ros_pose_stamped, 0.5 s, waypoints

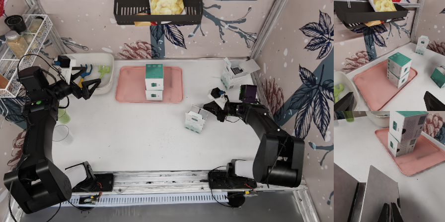R 289 -207 150, 42 77 -48, 89 -46 3, 1. L 331 262 319, 71 -68 -18, -68 -73 2, 88. Camera -172 -15 867, 53 -2 -85, -2 -100 1
right_pose: {position: {x: 0.2891, y: -0.2068, z: 0.1499}, orientation: {x: -0.730, y: -0.453, z: -0.445, w: 0.253}}
right_gripper: {position: 0.0013}
left_pose: {position: {x: 0.3306, y: 0.2622, z: 0.3192}, orientation: {x: 0.719, y: -0.276, z: 0.590, w: 0.243}}
left_gripper: {position: 0.0882}

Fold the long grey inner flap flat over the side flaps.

right_pose: {position: {x: 0.2688, y: -0.1909, z: 0.1199}, orientation: {x: -0.734, y: -0.444, z: -0.439, w: 0.267}}
right_gripper: {position: 0.0017}
left_pose: {position: {x: 0.3306, y: 0.2621, z: 0.3195}, orientation: {x: 0.718, y: -0.277, z: 0.590, w: 0.244}}
left_gripper: {position: 0.0890}
